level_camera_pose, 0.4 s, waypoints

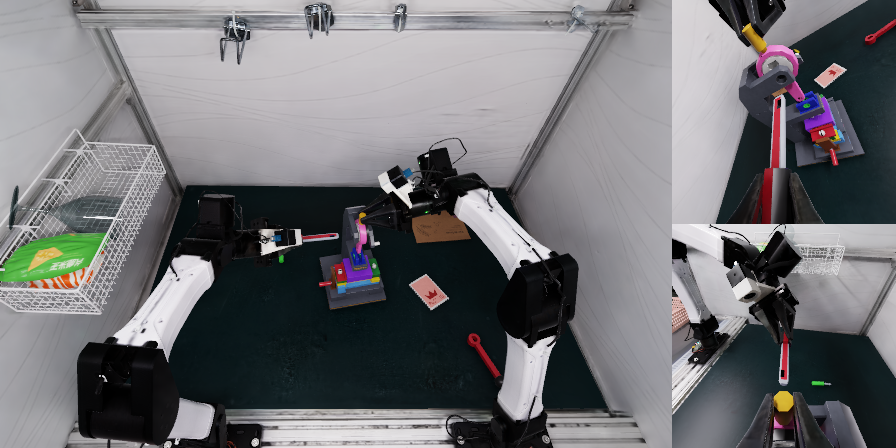R 70 578 502, -97 19 -17, -18 -4 98, 14. L -86 628 475, 82 41 40, 11 58 -81, 22. Camera 877, 1 77 64, 100 -1 0
R517644376403519483482496598014 L478657369582541540511558419022

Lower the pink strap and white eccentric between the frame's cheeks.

R517648376403519482482501598000 L478657369582541540511558419009
